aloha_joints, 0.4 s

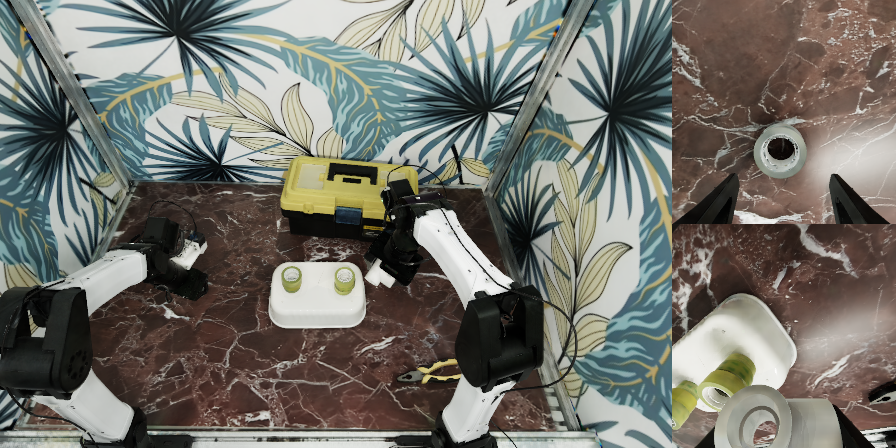R joints 15 100 89 -72 -9 50, 329 -183 154, 5 19 -98, -55 -81 -19, 59. L joints -3 95 58 -34 6 16, 354 271 50, 30 -11 -95, -34 -94 0, 69. Camera -115 -58 883, 62 -2 -78, 0 -100 3
[-0.046, 1.666, 1.017, -0.588, 0.096, 0.282, 0.77, 0.270, 1.742, 1.558, -1.259, -0.165, 0.875, 0.65]

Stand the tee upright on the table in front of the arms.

[-0.046, 1.666, 1.017, -0.589, 0.096, 0.282, 0.78, 0.690, 1.447, 1.235, -0.650, 0.124, 0.497, 0.54]
